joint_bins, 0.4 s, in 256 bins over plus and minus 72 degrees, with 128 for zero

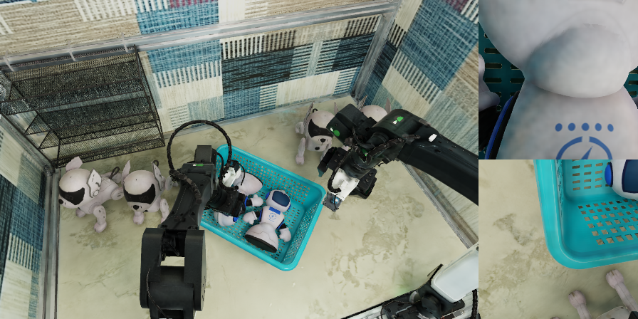R joints 23 95 91 -75 0 -105, 313 -178 174, 16 7 -99, 79 59 17, 85. L joints -21 123 95 -52 23 19, 397 81 41, 0 -42 -91, -66 -68 31, 74. Camera 35 182 823, 54 -19 -82, -32 -95 1

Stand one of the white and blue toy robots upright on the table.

128 128 128 128 128 128 238 128 128 128 128 128 128 92
